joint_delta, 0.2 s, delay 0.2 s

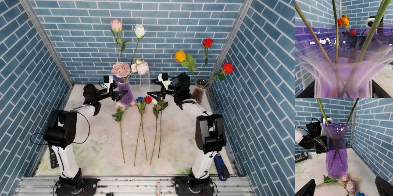R joints 9 107 78 23 -67 -9, 453 -83 294, 25 97 -4, 97 -25 6, 92. L joints -9 113 69 59 58 -13, 469 79 279, 35 -93 13, -93 -36 0, 78. Camera -133 -45 900, 64 -2 -77, -1 -100 2

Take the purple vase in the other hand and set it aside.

R516553575512435565500 L464564553521535471459
